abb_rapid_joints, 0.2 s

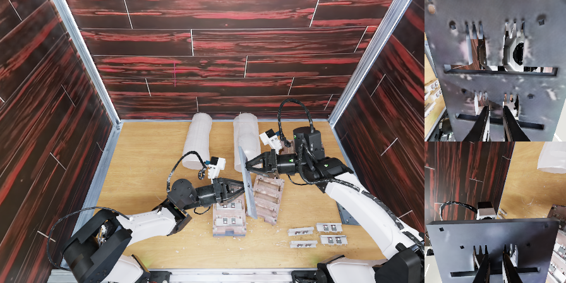R joints 21 75 66 -25 -56 44, 271 -55 294, 13 94 -32, 23 -35 -91, 12. L joints -44 82 32 64 37 -85, 212 -37 274, 15 -97 18, -23 14 96, 13. Camera -111 57 890, 63 0 -78, 0 -100 -1
T_ROB_R: MoveAbsJ [20.9,75.4,65.8,-25.1,-56.4,43.5], vmax, fine, tool0;
T_ROB_R: g_MoveTo 12.0;
T_ROB_L: MoveAbsJ [-43.7,82.4,31.7,63.5,36.6,-85.1], vmax, fine, tool0;
T_ROB_L: g_MoveTo 12.8;

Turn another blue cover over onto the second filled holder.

T_ROB_R: MoveAbsJ [20.7,75.2,65.8,-25.5,-56.6,43.4], vmax, fine, tool0;
T_ROB_R: g_MoveTo 0.0;
T_ROB_L: MoveAbsJ [-43.8,82.7,31.8,63.9,36.6,-84.6], vmax, fine, tool0;
T_ROB_L: g_MoveTo 27.8;
